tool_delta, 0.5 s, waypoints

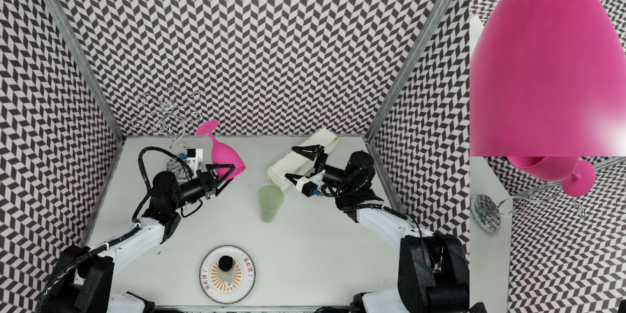R 164 616 479, -89 4 46, 11 -95 30, 94. L -22 601 433, 89 -6 46, 9 -95 -29, 80. Camera 888, -1 77 64, 100 1 0

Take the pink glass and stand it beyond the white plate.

R534494540502528470501 L485489526506481462495
